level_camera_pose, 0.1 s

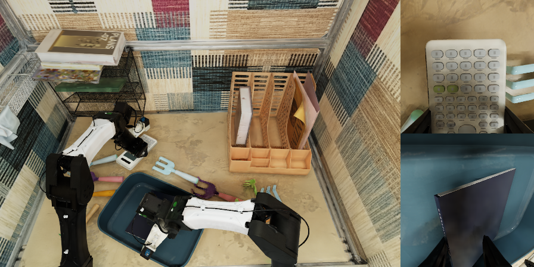R -141 830 285, -33 91 24, -82 -40 42, 44. L -266 816 580, 17 96 20, 83 -4 -55, 78. Camera 899, -1 78 63, 100 1 0
R465708321467591524418460542044 L434704395517596520583496445078

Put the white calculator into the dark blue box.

R471714317465594501414468540044 L434696395518595525583499444060
